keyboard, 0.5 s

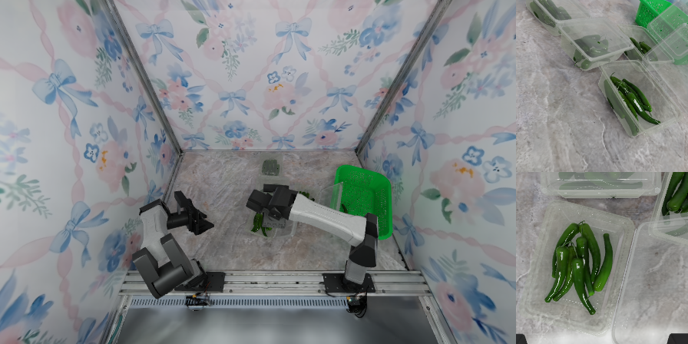R 54 718 295, 2 92 38, 100 1 -8, 33. L -219 758 331, 80 41 44, 59 -39 -71, 74. Camera 886, 0 78 62, 100 1 0

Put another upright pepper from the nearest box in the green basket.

R> a23 f14 s5 k1 q1 l1
